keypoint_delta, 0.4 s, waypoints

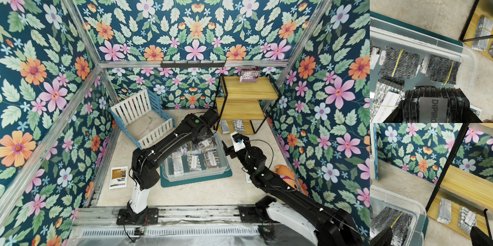R 241 666 437, -29 17 94, 90 -28 33, 88. L 87 666 452, 14 89 42, 88 -31 37, 63. Camera 885, 0 77 63, 100 0 0

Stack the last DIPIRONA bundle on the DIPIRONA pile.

R591571585530489527558538484 L566529463453517496460476526
